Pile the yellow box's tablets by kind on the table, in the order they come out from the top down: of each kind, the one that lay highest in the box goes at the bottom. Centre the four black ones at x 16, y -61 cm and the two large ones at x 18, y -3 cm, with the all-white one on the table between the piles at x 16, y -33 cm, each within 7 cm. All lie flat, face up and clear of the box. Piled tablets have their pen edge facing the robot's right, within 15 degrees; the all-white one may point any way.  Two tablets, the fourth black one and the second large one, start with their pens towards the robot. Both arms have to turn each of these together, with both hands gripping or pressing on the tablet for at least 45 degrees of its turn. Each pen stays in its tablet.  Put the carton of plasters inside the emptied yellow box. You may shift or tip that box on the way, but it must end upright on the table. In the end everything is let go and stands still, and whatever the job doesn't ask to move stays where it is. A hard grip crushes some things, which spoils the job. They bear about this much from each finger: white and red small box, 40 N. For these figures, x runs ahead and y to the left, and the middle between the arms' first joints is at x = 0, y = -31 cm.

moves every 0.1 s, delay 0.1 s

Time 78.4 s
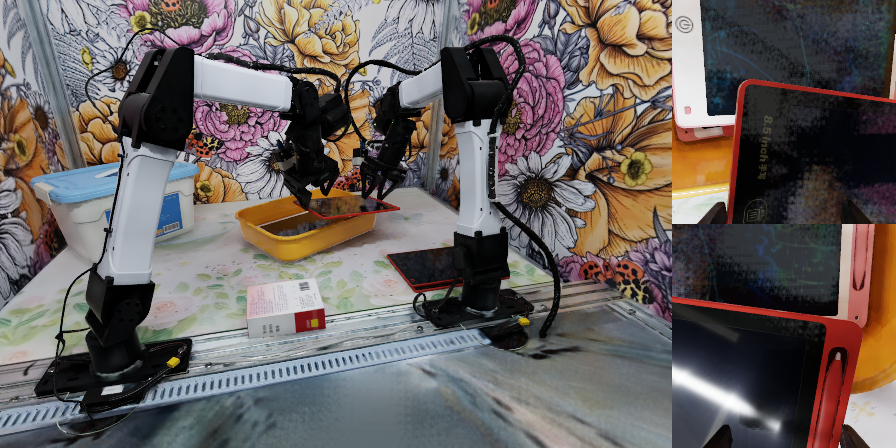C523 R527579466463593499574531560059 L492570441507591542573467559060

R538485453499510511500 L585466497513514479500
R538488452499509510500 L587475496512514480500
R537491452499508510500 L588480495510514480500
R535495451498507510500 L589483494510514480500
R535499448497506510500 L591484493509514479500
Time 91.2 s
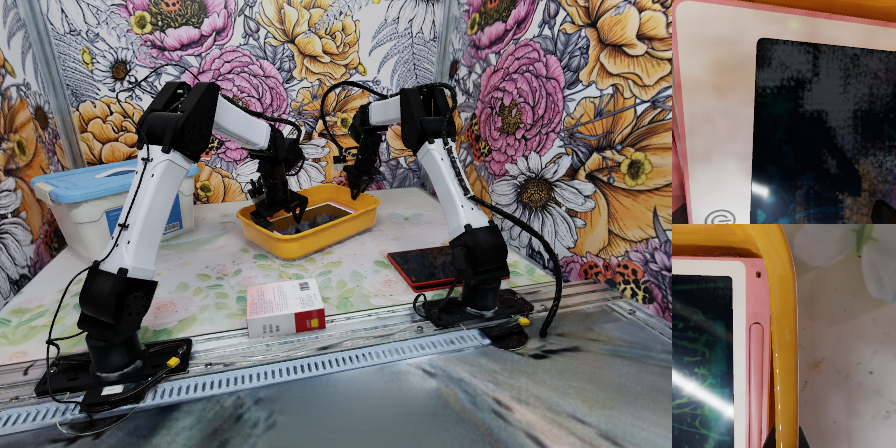C523 R516592506475596514573509568008 L468597463508596525570477568092

R487507480491497504493 L523486526513501489500
R485509475489496504493 L520483522512501490500
R484509474488496504493 L518474520513502488492
R484510473488496505493 L517465518514502487492
R484510472488496505493 L515455516518502484488
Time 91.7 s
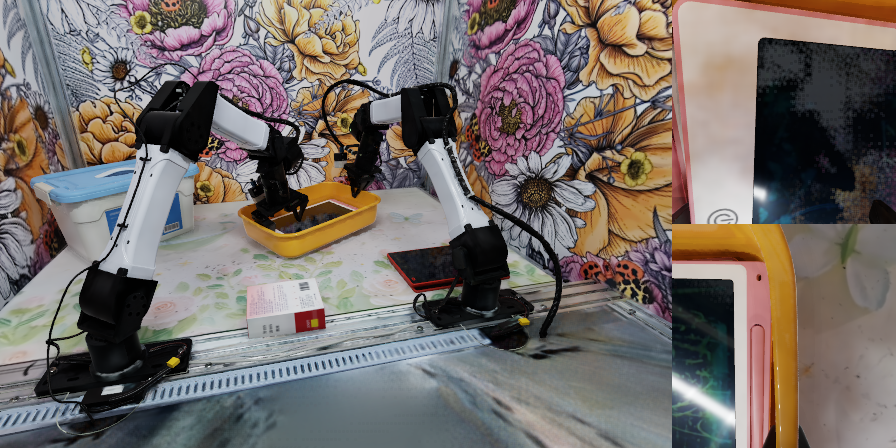C523 R516591508475595517573507568008 L469597465511595528569473567088

R485511471487496504493 L513447514521503482492
R486512470486496504493 L509442512523502481485
R487513470486496503493 L507441510523503480489
R488513471487497503493 L506447508524503479484
R489513472487497502493 L505452506525503478489
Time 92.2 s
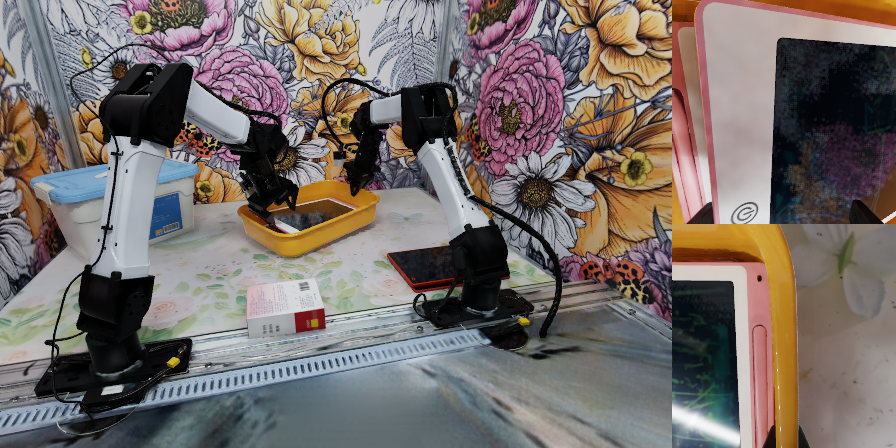C523 R515590509474595518573507568008 L468588462526587541563453561067

R491513474488497502493 L504456504527501478483
R492513476488498501493 L503458503528499479489
R494513477489498501493 L504463501530493483484
R496513479490499500493 L505468500531489486489
R498513480490499500493 L505474502530485488486
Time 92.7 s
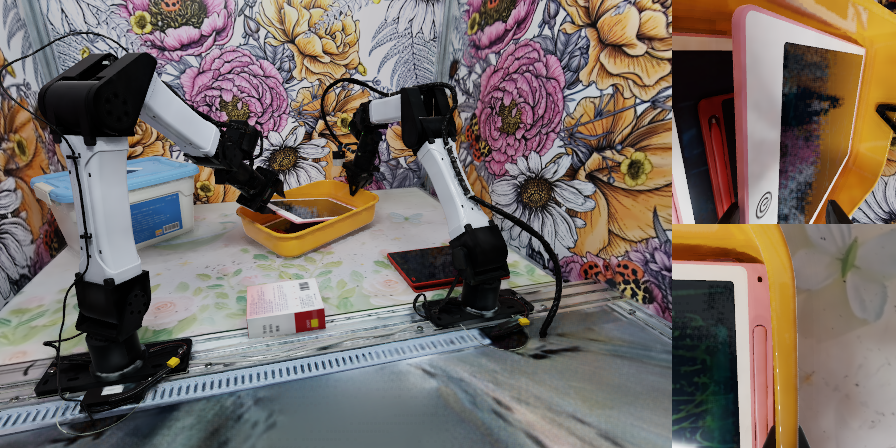C523 R515590509473595519572507569008 L466579459541564565548424544041

R500513482490500499493 L507478505528483489491
R501513482491500499493 L506479509525482489487
R502513483491501498493 L504481510523481489491
R502511484491501498514 L501490509515485492486
R503508485492501498507 L496504507506489496490
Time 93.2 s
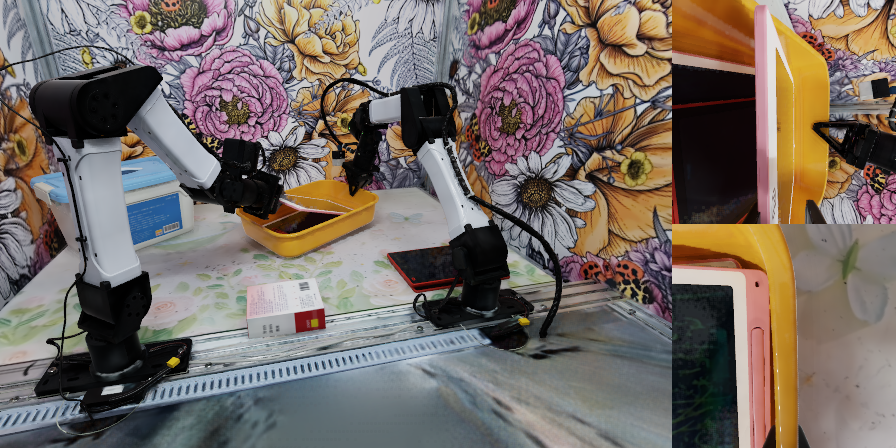C523 R514590509473594519572507569009 L469575460534534588532408523020

R503505484491501498522 L492512503500492500489
R507507480489501497514 L489518501497493502494
R510509476485502496521 L491520499495495503490
R514512473482503495513 L493520499495495503493
R516504471481503494507 L495515500496496503495
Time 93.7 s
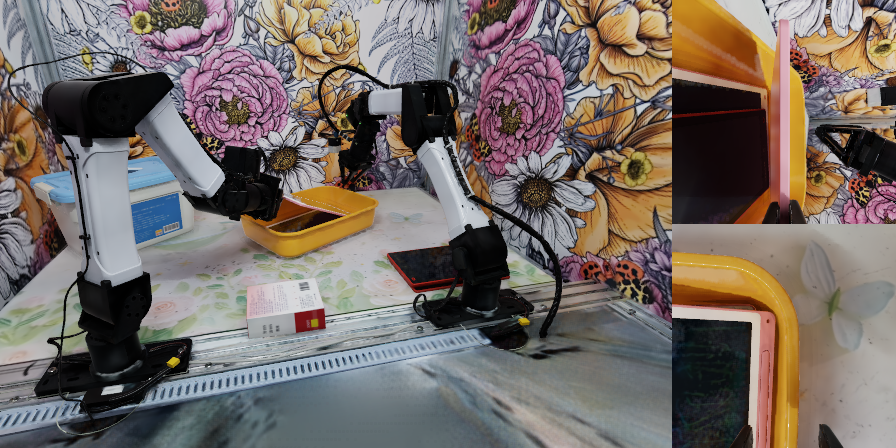C523 R511580513469591528570502571039 L468575461530528591528406520006

R517500469479503493500 L496513500496497503495
R518516468477503492500 L495513501496497503495
R518541467474503491500 L496513500496497503495
R519569465469503489500 L497512500497497502495
R518573468469503489500 L497510500497497502495
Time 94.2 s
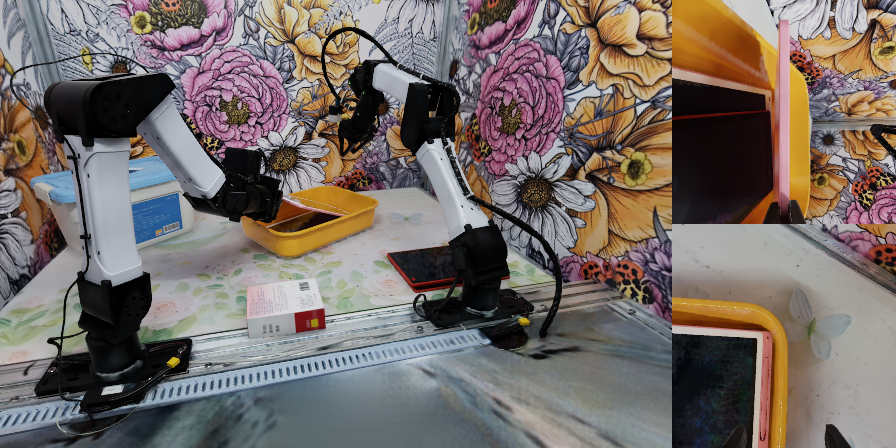C523 R510560514466587536570498572043 L468576461528529591528407521005

R516568472471503490500 L496508500497498502495
R515565474473503491500 L497505500
R514557477476503492500 L498503500
R512540479481503494500 L500502500
R509523483487503496500 L499502500
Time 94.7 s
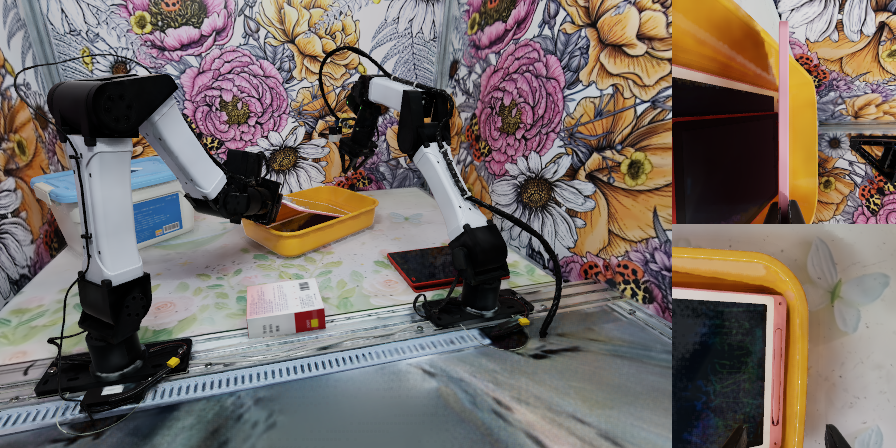C523 R512574509471594521570506571043 L467578461527531591530407523005

R507510487492502497500
R506504491495502498500
R504501495497501499500
R502500498
hold
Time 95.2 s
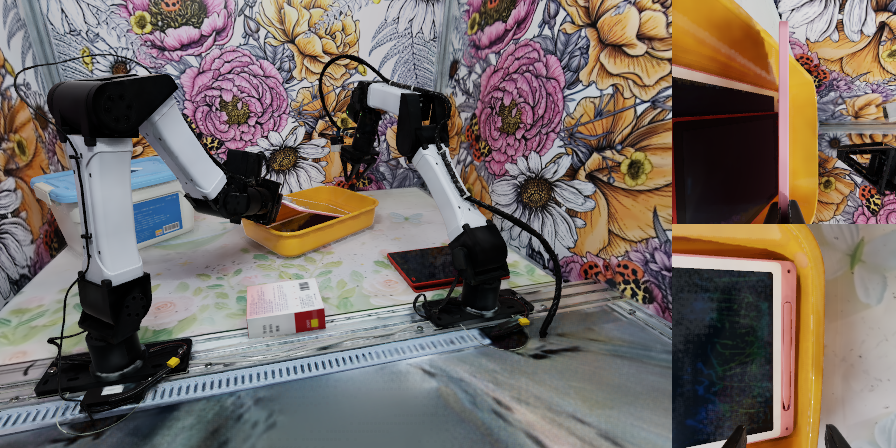C523 R514578505475596512572510569043 L467578461527531591530407523005

hold
R499499502
R499499502
R499499502
R499499502
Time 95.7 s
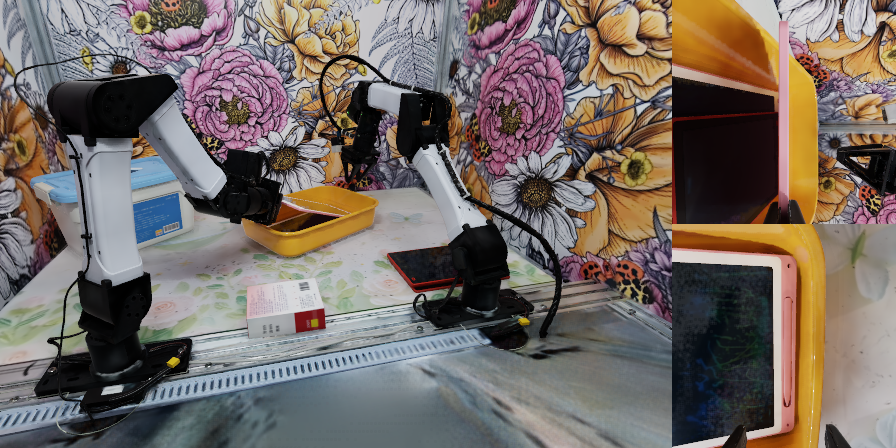C523 R514578505475596511572511569043 L468578461527532591529407524005

R499499502
R499499502
R499499502
R499499502
hold
hold
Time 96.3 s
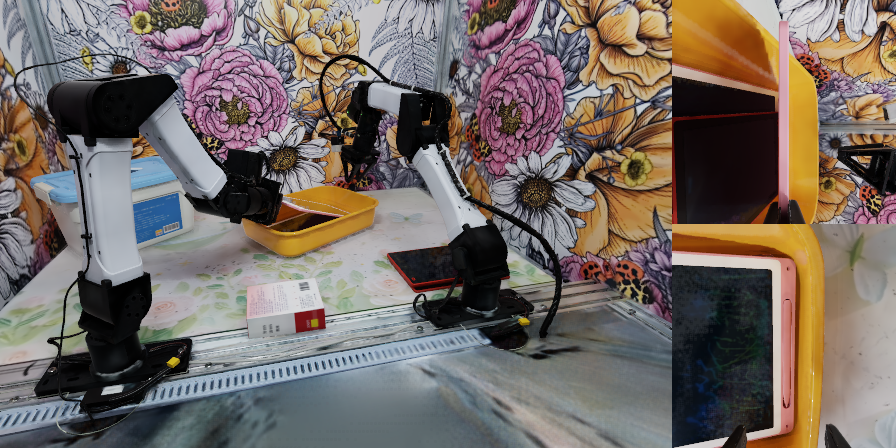C523 R514578505475596512572510569043 L468578461527532591529407524005

hold
hold
hold
hold
hold
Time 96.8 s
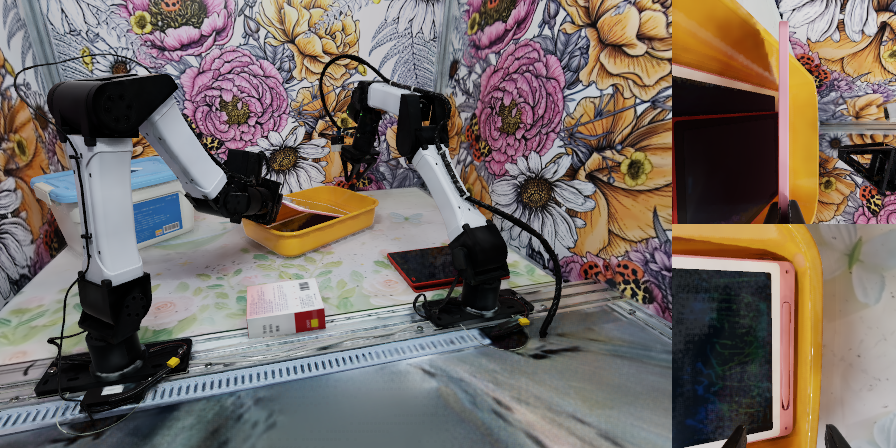C523 R514578505474596512572510569043 L468578461527532591529407524005

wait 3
L501500500500500500514
L502499501500500500506
L505497504501500500506
L510489508504501498500
L513487512506502496500
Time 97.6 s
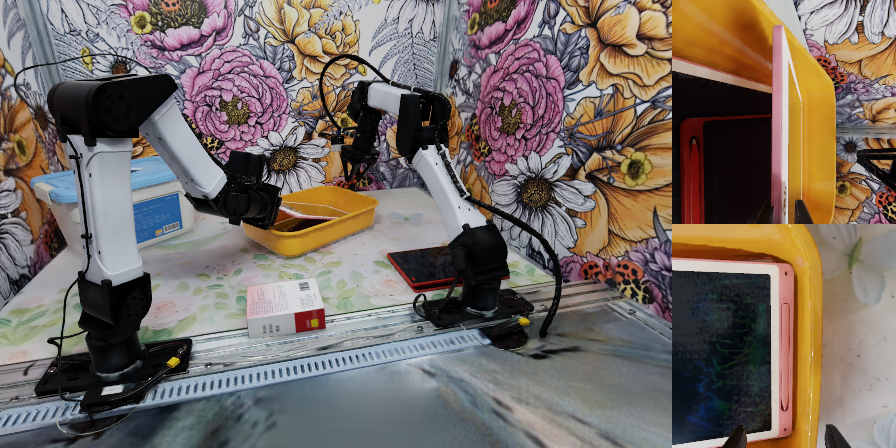C523 R514578505475596512572510569043 L466582460523538590532410530012

L515486513507502496500
L514487510507503495495
L513486507508503495495
L512483506508503495490
L511485505508503495492
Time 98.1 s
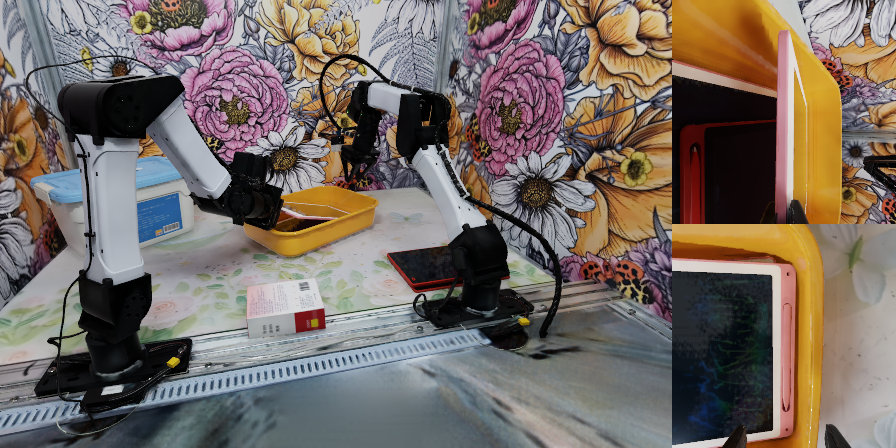C523 R514578505475596512572510569043 L467583462522539590533411531007

L511487504507503496493
L510490503505503497494
L509493502504503497494
L509494502504503498495
L509495502503503498495
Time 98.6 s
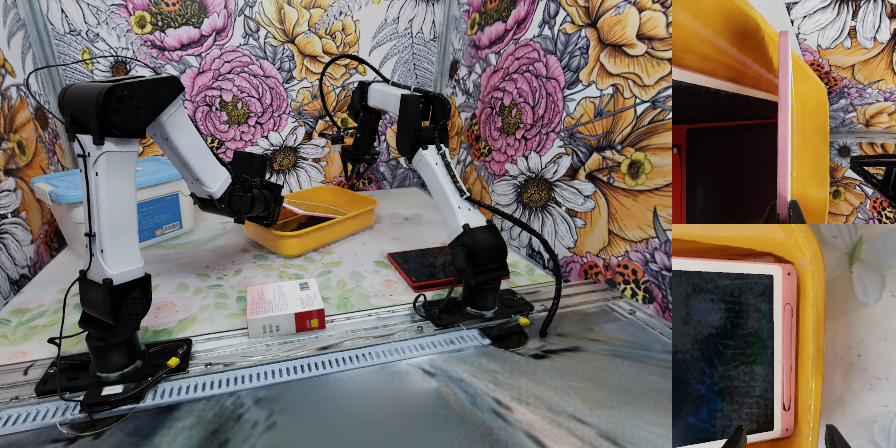C523 R514578505475596512572510569043 L467580463523534591530409527006

L508498501502503499495
L506499500501503499495
L505500499
L504500499
L504500499
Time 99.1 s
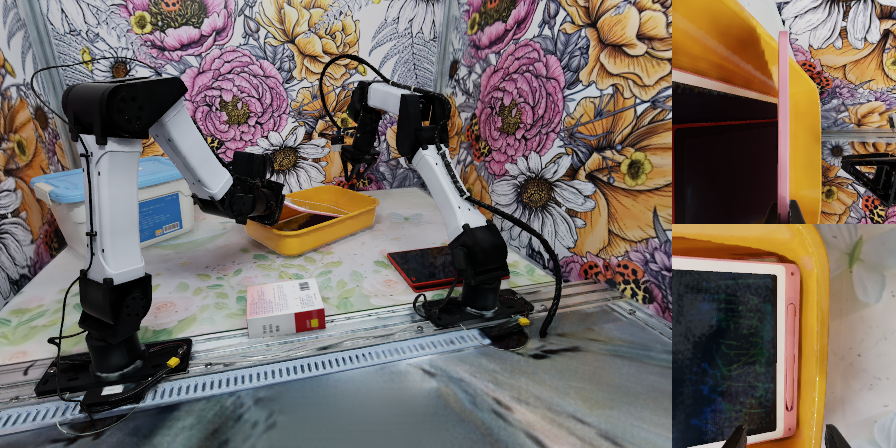C523 R514578505475596512572510569043 L468580464524532592529407524005

L504500499
L504500499
L504500499
L504500499
L504500499
L503500499
L503500499
L503501499
L503500499
L503501499
L502501499
L502501498
L502501498
L501501499
L501501499
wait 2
R504499495500504500500 L497491494501501499496
R508498491500509500500 L492482490502501498496
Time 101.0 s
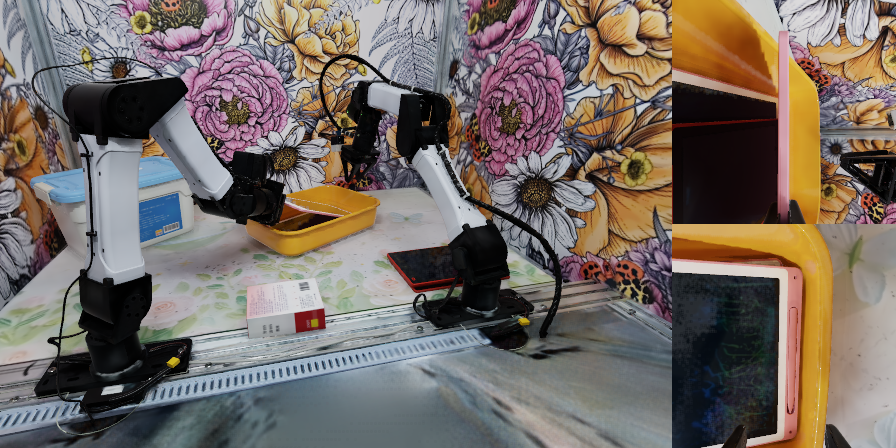C523 R514578505475596512572510569043 L469579464524531592529407524005

R515493484500517501500 L483465482503503496496
R520477484504523502500 L474450475505503494496
R523465486507528503500 L461440471506504495496
R525464488509530503500 L455432471507504496496
R525472487507531502500 L449434469505506499496
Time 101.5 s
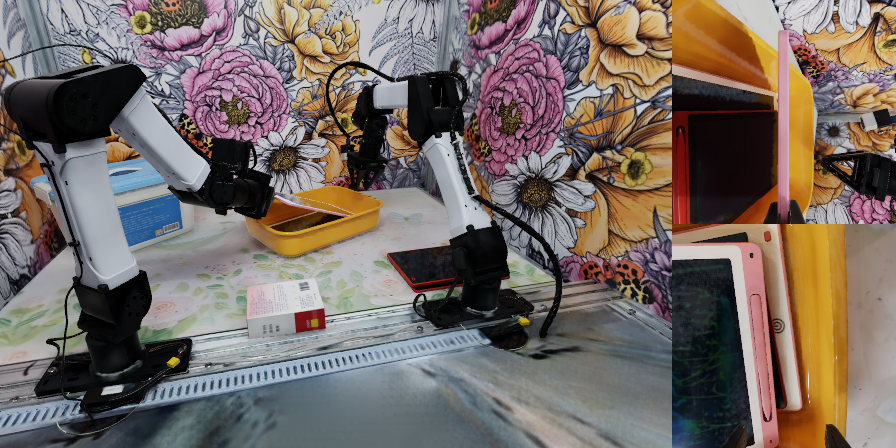C523 R520580495478597509584514553043 L463571455533533589531408523005

R524480485505532501500 L446440467502508503496
R519484485504532501500 L443453466498509507496
R515485483503532501500 L442459467495508511496
R510486482504532501500 L444459467495508512496
R506487481504533500500 L447457463496509513496
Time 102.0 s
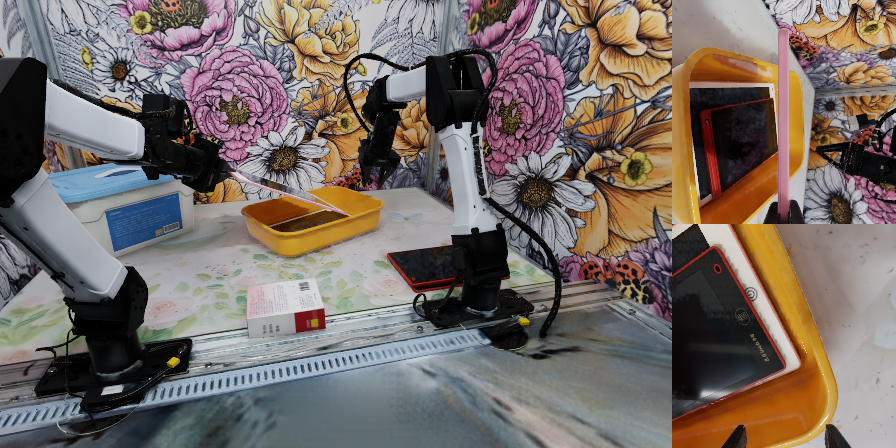C523 R526576487482597515597515521043 L443554442544539581540411522005

R498489479504532500500 L453461457496508514496
R492491479503532500500 L457466450495506515496
R488493479503533501500 L464472442494502516496
R486495479503534500500 L468475435493499516496
R483496478503534500500 L473480429493495516496
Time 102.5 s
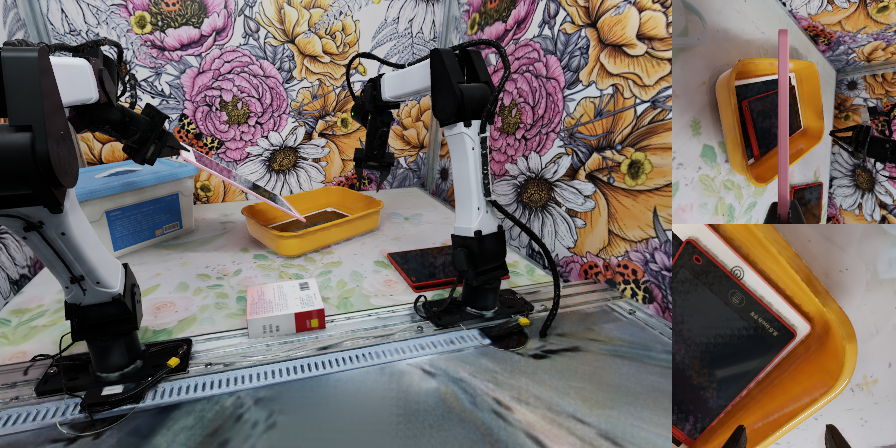C523 R522576478489598518598514487043 L425540427545552573556420523005

R481497478504535500500 L476485426492492516496
R482497477504535500500 L475501430492494514496
R483498477503535500500 L473515436492498511496
R484498477503536500500 L471542459495507505496
R485500477502536499500 L475559479498516499496
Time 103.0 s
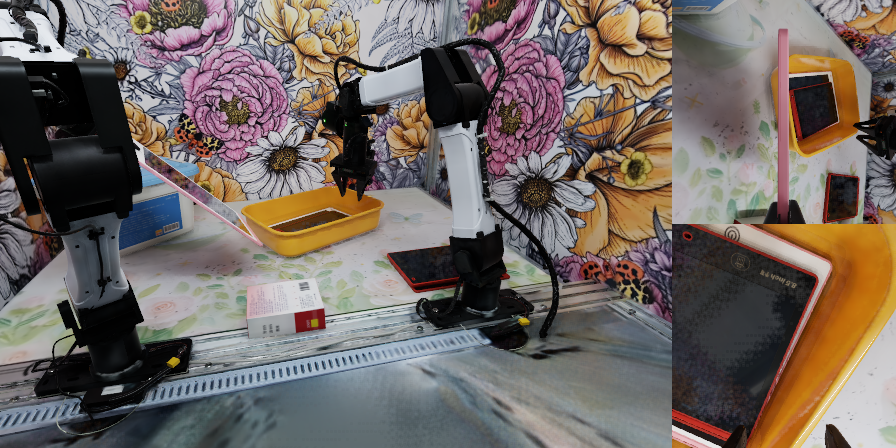C523 R510578468495598519588514454043 L412536404530562573566432531005

R490501481502532498500 L487561493500518497496
R493501486502527497500 L494550496501513498496
R501500494502520497500 L499527496504506503496
R506498499503513497500 L499513496504501504496
R509498502503509496500 L498506496502498502496
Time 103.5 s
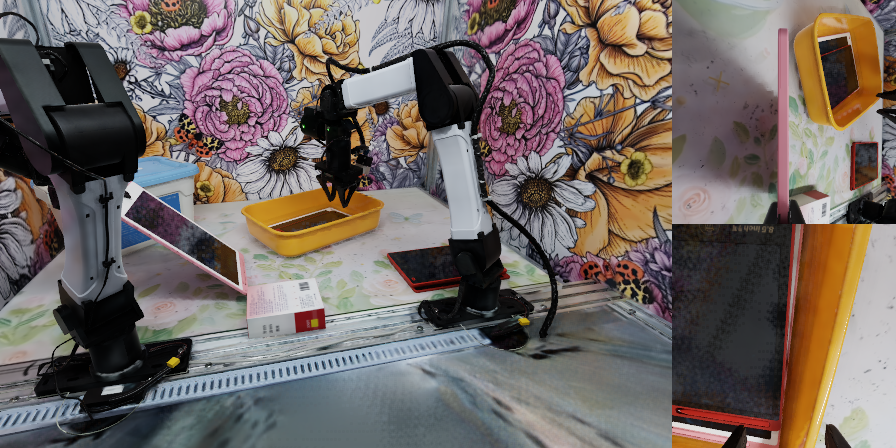C523 R503579461499598519571514431043 L406556402546561564568429519005

R509497503504506496500 L499503495499496500496
R508497503503504496500 L499501494498495499496
R508497503503503496500 L500502493497495498496
R506498502503502497500 L501502493497495498496
R504498501502501498500 L501502492497495498496
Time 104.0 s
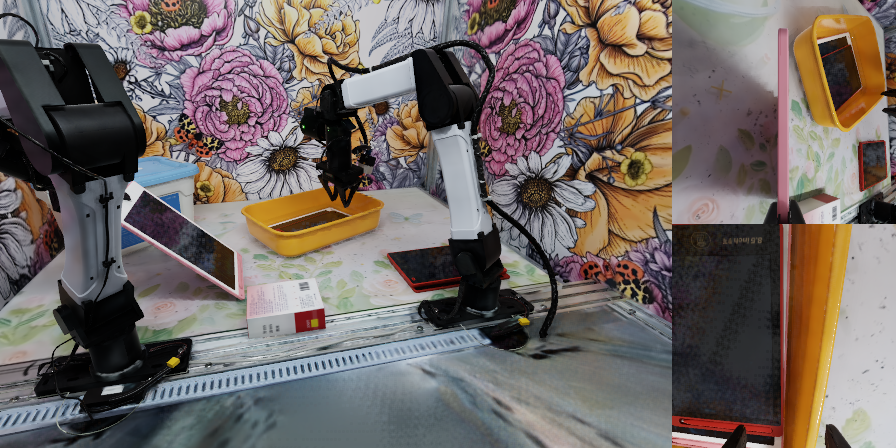C523 R504579462502598520568514428043 L405557403545561566571431515005

R502498500 L501501493497495498496
R501499499 L501501495497496498496
L502502497497498498496
L502503497497499498496
L501503498
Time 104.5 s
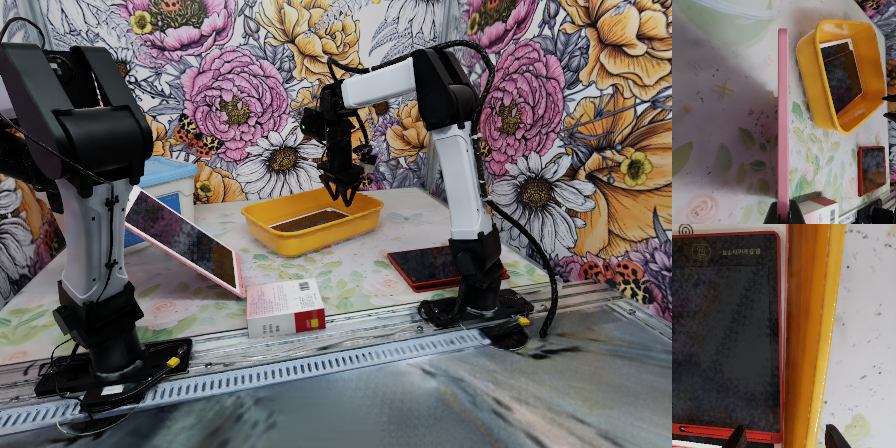C523 R505579462504598522567514427043 L406557402543561567569430518005

L500502498
L499502499
L499501499
L499501499
hold
hold
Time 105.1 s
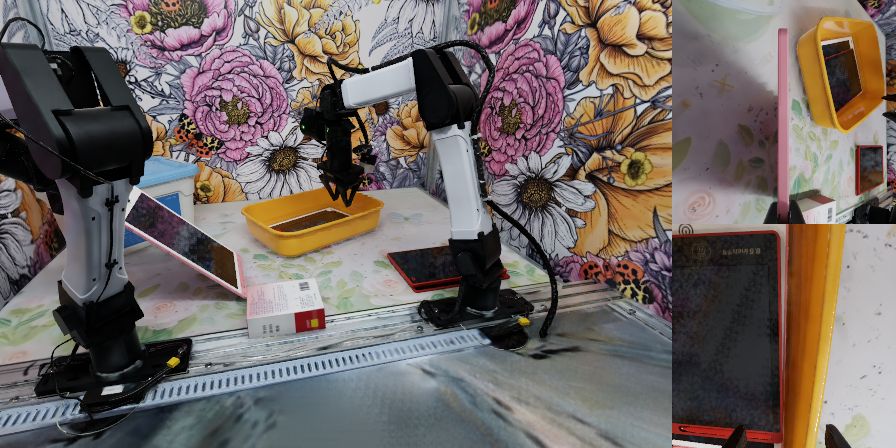C523 R505579462504598522567514427043 L406557401543561566568430520005

hold
hold
hold
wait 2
R508512499500503501500 L497502500500500500514
R516525498500506500500 L495504499500500499509
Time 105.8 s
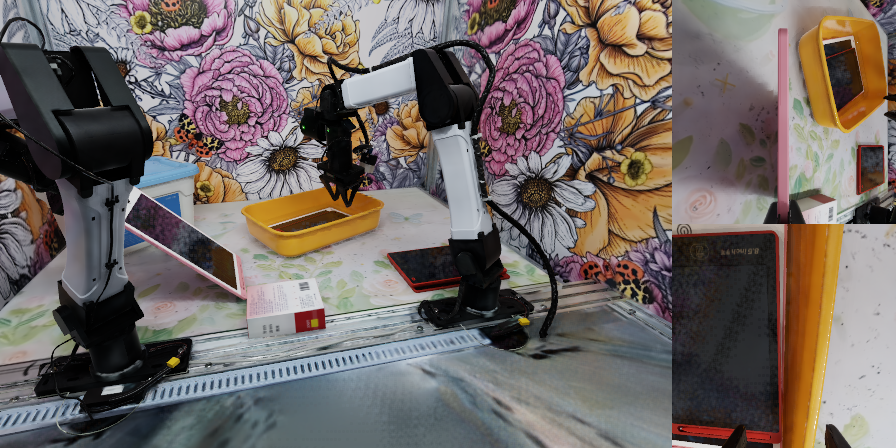C523 R505579462504598522567514427043 L406557401543562566569430520006

R516538498500506500500 L490510498501500498518
R509543504501506502500 L486515497502501498510
R501530509503505503477 L482525495503502497518
R496516512504504504477 L480532493503503497512
R495506511503503503474 L480537493504504497519
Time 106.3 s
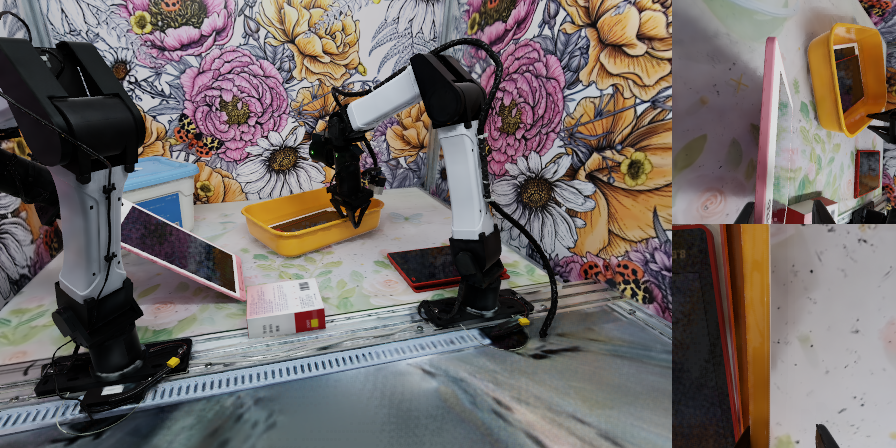C523 R511592459506598520565511425027 L400563399544560567563426524033

R500507506501502501486 L480538494505504498513
R502507504500502500487 L482540496505505502513
R504508501499502499492 L484542497505504504506
R507507504499494499492 L485547497503504508500
R510505507499486498492 L485552496502504509500
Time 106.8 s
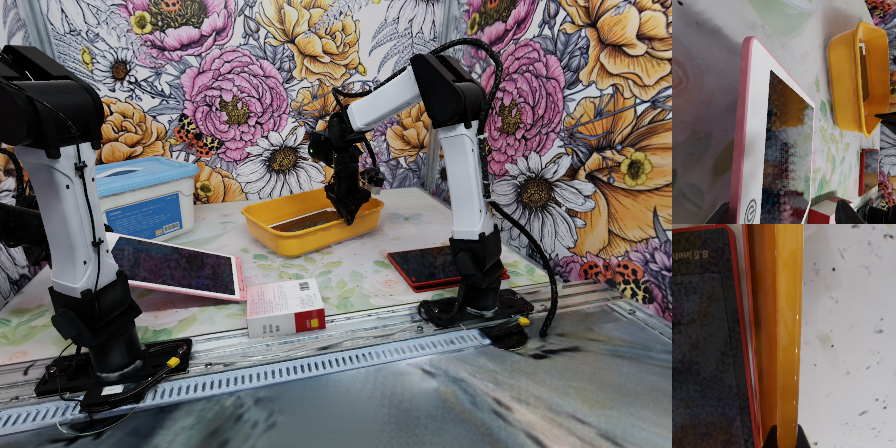C523 R509592460503597523564515425008 L393578397549555568558421522054

R514505514499475498492 L487552497499504514500
R515505520499466498492 L489550497497504518500
R513505523499459498492 L492541497496503519500
R509505523499455498492 L491534498495502517500
R504505523499453498492 L488522497496502513500
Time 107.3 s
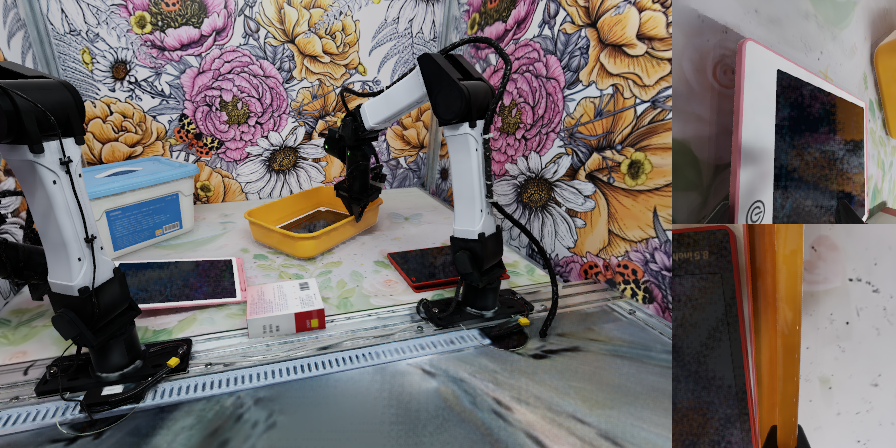C523 R515592466498597523581515443008 L390594395543560567566428522054

R500505524499454499492 L485513497497502510500
R494504526500455499492 L484507495498502507500
R491504527500455500492 L483506494498503505500
R488504526500456500492 L485500491497503504500
R488504525499456500492 L491494488497503503500
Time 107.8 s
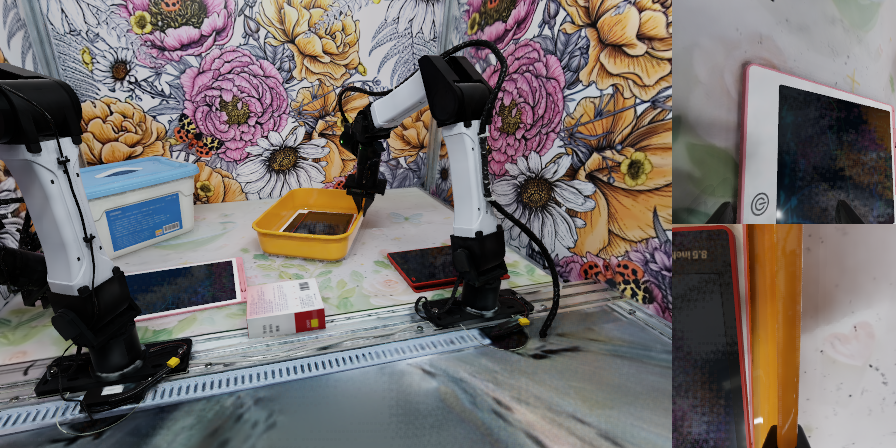C523 R518592475490598519598513484008 L385597395538564567572434522054

R486504523499457500492 L501480483497503502500
R486504521499457500492 L508468478497504501500
R485505517499458500492 L510462484497505502500
R484505514499458500492 L511461490497505502500
R482505512498458500492 L522461502495507501500
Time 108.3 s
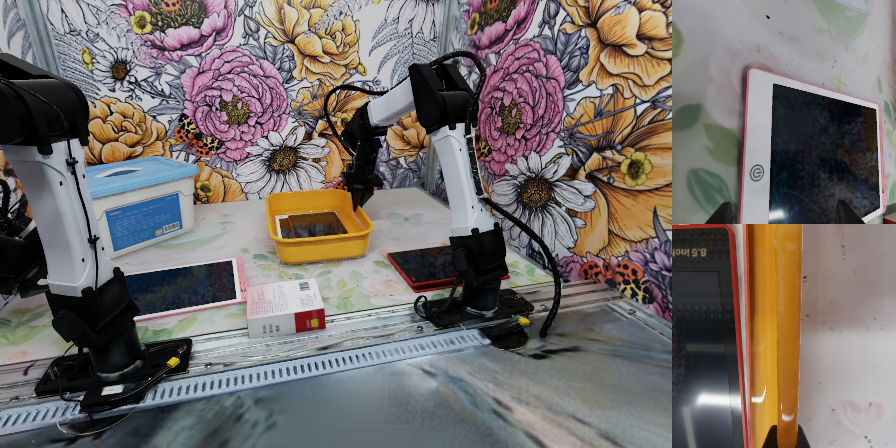C523 R515592483483598514595513527008 L383587391535564568573436523054

R481505510498458500492 L531459510493508501500
R479505508498458500492 L541460519490509503500
R478505505498458500492 L544464524489508503500
R479505501498463500492 L544470525487505503500
R481506498497468500492 L540475526487503503500
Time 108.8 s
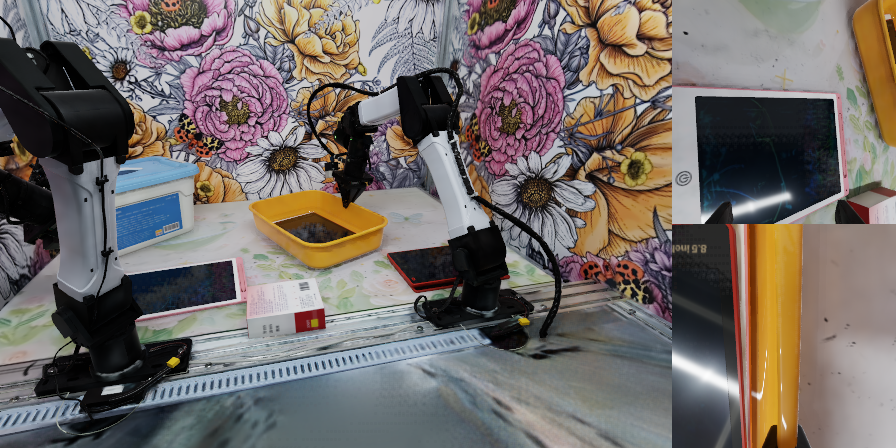C523 R508592489479598506576512564008 L396570399540569560580441515054

R487506495497477500492 L536476528487501505500
R492506495497484500492 L532476530487500507500
R496505495497490500514 L529474533489499509500
R497504497497492500514 L526474535490498510500
R497500498497494500530 L526475537491498510505
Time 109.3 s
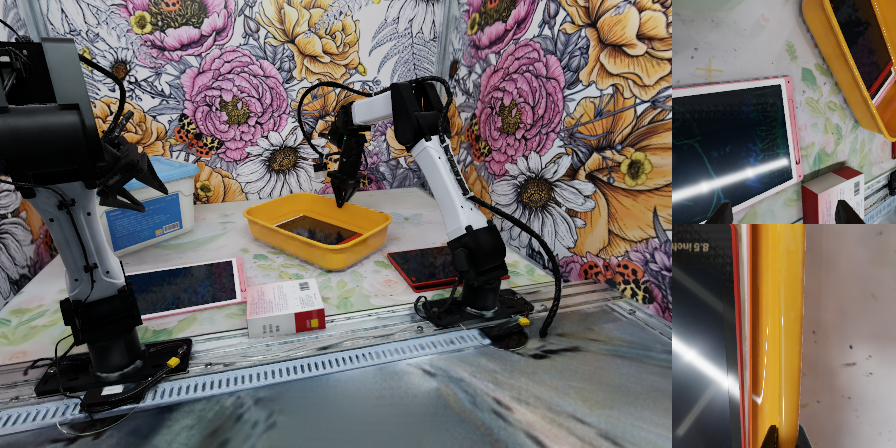C523 R505592489479598501562512578015 L417558409545578543583446510054

R496497499498496501519 L525477539491498510505
R497487497497500501510 L519481534493497510500
R497478494497503500500 L514485528494496509500
R498469486498515500500 L509496525497498510500
R499467477499526499500 L509504527500502511500
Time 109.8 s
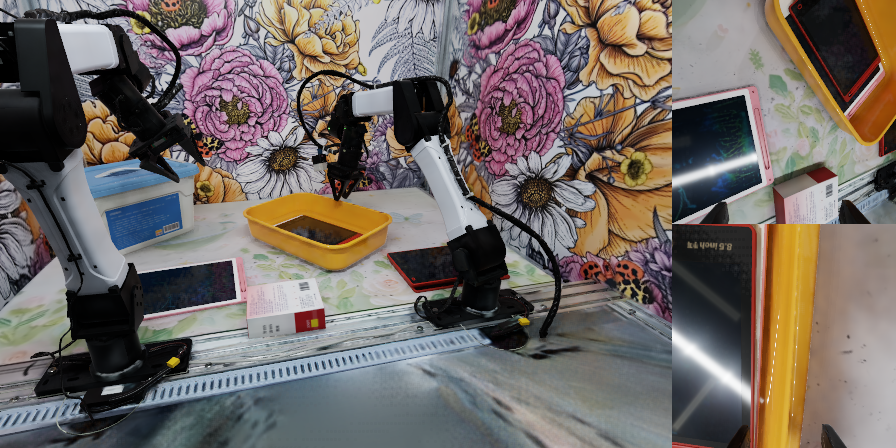C523 R505585488479598502561512579039 L429548421542584533587452510058

R501475470499534499505 L516511536504508513500
R502479470501539499505 L521512548509512515500
R502489475503542500505 L525511559513515516500
R501498481504544500500 L526509564515516516500
R500501483505545500500 L527508566517517516500
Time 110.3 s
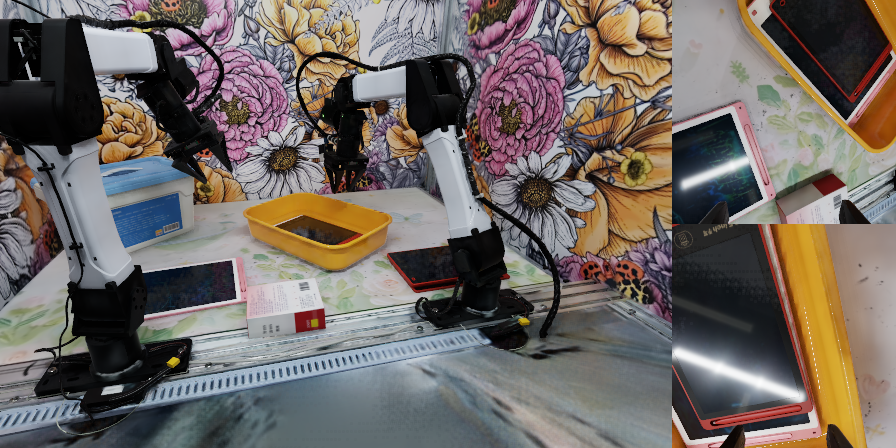C523 R505577474485599507586509551045 L440553432538589525592461497058

R499500485506546500500 L528508566517518516500
R499498485506546500506 L529508565518518516500
R500497484507546500506 L530508564517519516500
R502498483506547499505 L529510564517519516500
R504499481506547499500 L528512564516519516500
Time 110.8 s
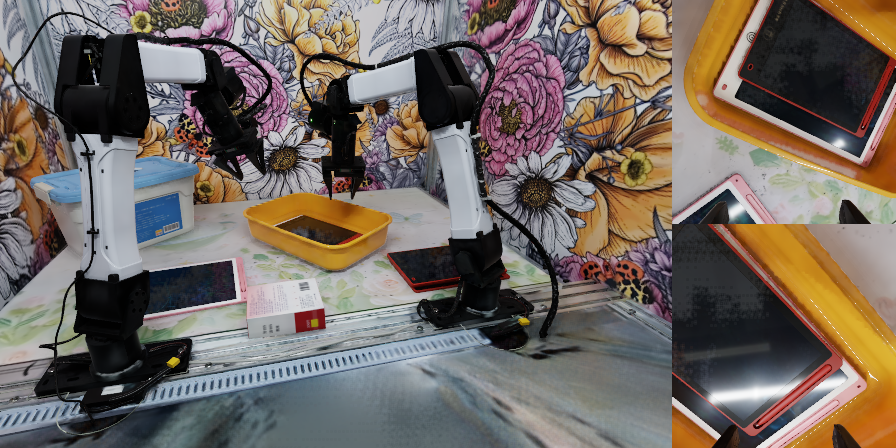C523 R505577464496598517600504504052 L453558453533591526592475471058

R506500480506547498500 L523517564515518515500
R509500477505547497500 L520522563514517514500
R510499476505547497505 L510529560512513513500
R511500475505547497505 L502534557510511511500
R512500478504541496500 L495532547508507509500
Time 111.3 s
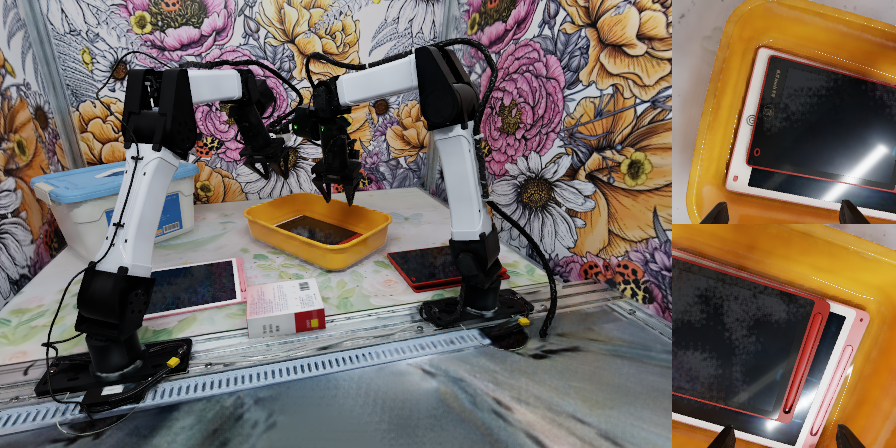C523 R503577454508597522589503455056 L462566475528591530586489450058

R512499482503535496500 L492527540508505507500
R511499490503524497500 L490515528507502506500
R509499497502515497500 L492504523508501505500
R507499501502509497500 L496498519508501504500
R506499502501505497500 L498499517508501504500
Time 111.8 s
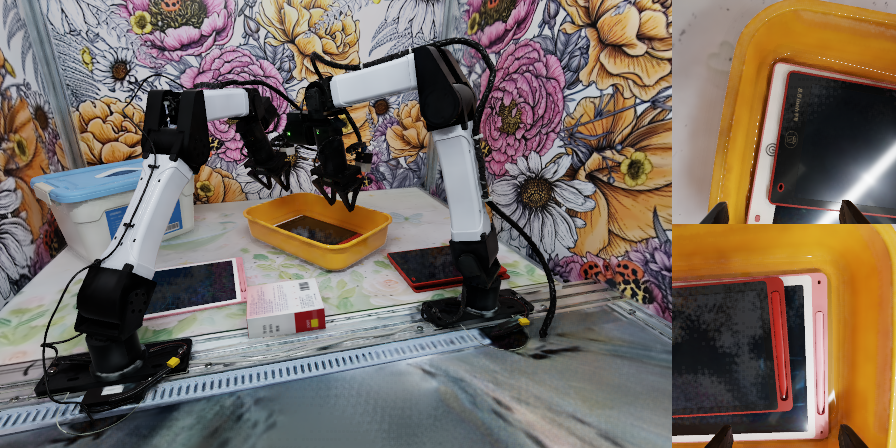C523 R505577449515597520570503429058 L461574483527592529584493446058

R505500502501503497500 L498502515507500504500
R505500502501502497500 L498503515506500504500
R504500502501502497500 L498504512505500503500
R502500502 L499504509503500503500
L500503505
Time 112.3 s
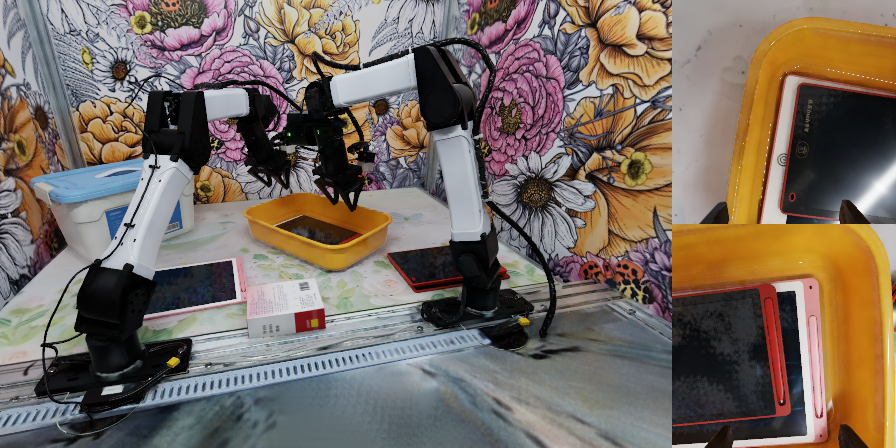C523 R506577449518596520568503427058 L460574486525591534583498445058

L501501502
R499503501
R500504500 L501498500
R499503500 L501498500
L501498499
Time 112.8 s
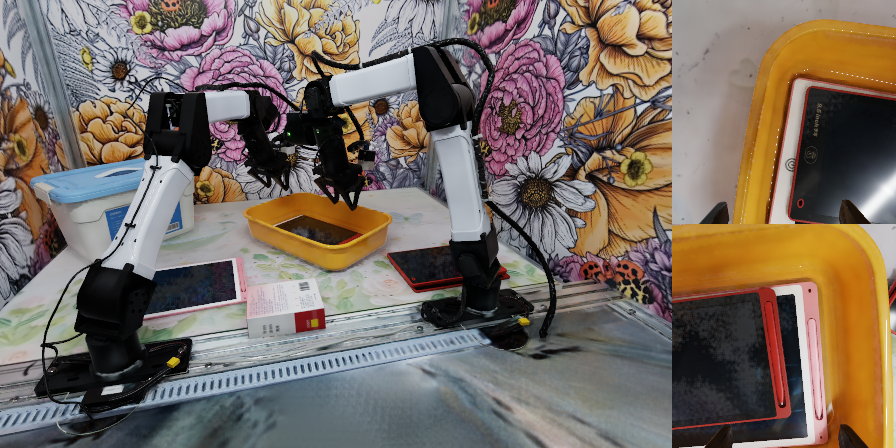C523 R507576449519596521567503426058 L460575487523591535584500445058

hold
L500501498
L500501498
L500501498
hold
L500501498
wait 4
L500501498
R499514505502496503500 L508516497499501498500
R498529511505493506500 L515531495499502496500
R497541516507491508500 L521540494501504494500
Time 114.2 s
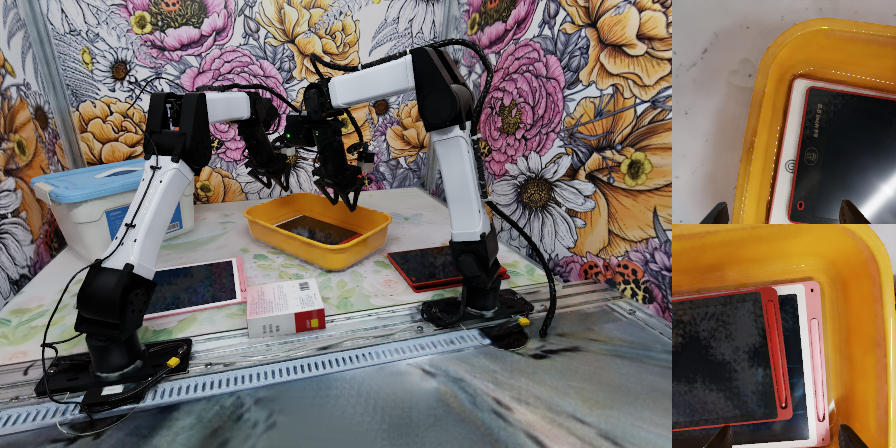C523 R506579449519596521568502427058 L460579486523592533584498445058

R493539521510489512500 L528528499506504492500
R487533523511491513500 L523513509511503492500
R486530519510494512500 L518503517514501492500
R485523515508496509500 L512495519514500494500
R489520511506497507500 L508499515510499495500
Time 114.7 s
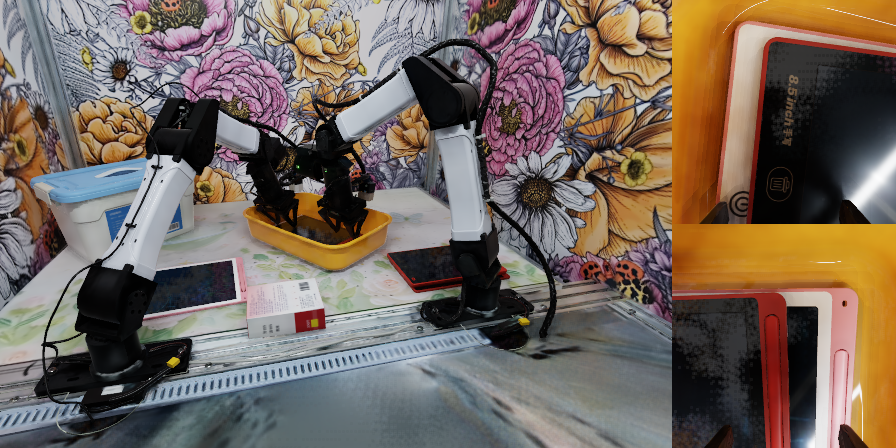C523 R507597452512596526574509433058 L465600482528592527581493442058

R492516509504498505500 L505503510507499497500
R496516506503499503500 L503507506504499499500
R497516505 L502510502502499499500
R498515504 L501513500
R499512504 L501513498
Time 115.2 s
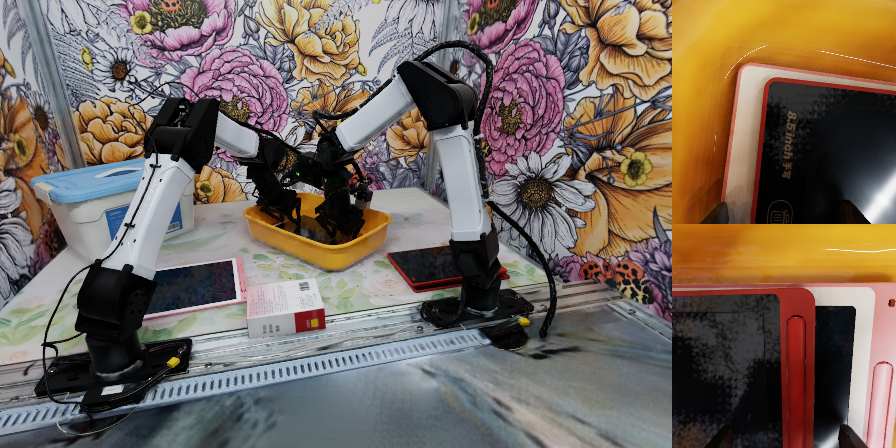C523 R505602454508595530574514435058 L468600485533588534581493441058

R500511503 L499513497
R500511502 L498513496
R500511502 L498513495498499502500
R500511502 L497513495497499502500
R500511502 L497513495497499502500
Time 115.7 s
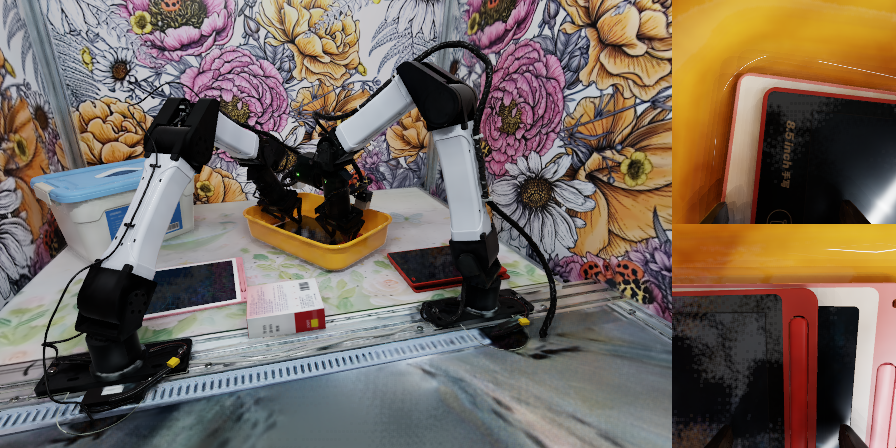C523 R505602454507595530574515435058 L468600486534587535580493441058

R500511502 L497513495497499502500
R500510502 L497513495497499503500
R496508505502499502500 L500510491495502500500
R492505509503499503500 L503508487493505498500
R486504513505499506500 L509506481491508495500
R480503518508499509500 L514505475488511493500
R475501522510500512500 L519505470486512491500
R473499522510500514500 L520505468486512491500
R471496523511500516500 L522504469486511490500
